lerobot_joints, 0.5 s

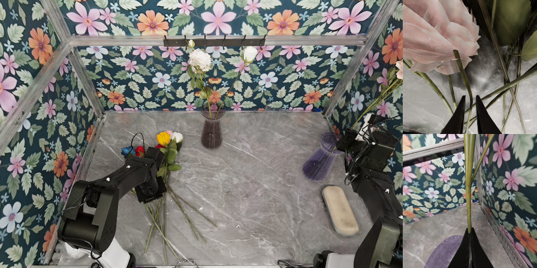R joints -24 76 48 13 -12 10, 410 -449 250, 95 -20 -26, -25 -95 -20, 3. L joints -13 93 54 -48 -1 -38, 267 246 27, 4 1 -100, 41 -91 0, 18. Camera -119 61 886, 63 0 -77, 0 -100 0
{"right_j1.pos": -23.6, "right_j2.pos": 76.0, "right_j3.pos": 48.5, "right_j4.pos": 12.9, "right_j5.pos": -12.1, "right_j6.pos": 10.0, "right_grip.pos": 3, "left_j1.pos": -12.6, "left_j2.pos": 93.5, "left_j3.pos": 53.8, "left_j4.pos": -48.1, "left_j5.pos": -0.8, "left_j6.pos": -38.0, "left_grip.pos": 20}

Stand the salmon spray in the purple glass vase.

{"right_j1.pos": -23.6, "right_j2.pos": 76.0, "right_j3.pos": 48.4, "right_j4.pos": 13.1, "right_j5.pos": -12.1, "right_j6.pos": 10.1, "right_grip.pos": 32, "left_j1.pos": -12.6, "left_j2.pos": 93.4, "left_j3.pos": 53.8, "left_j4.pos": -48.1, "left_j5.pos": -0.8, "left_j6.pos": -38.0, "left_grip.pos": 4}
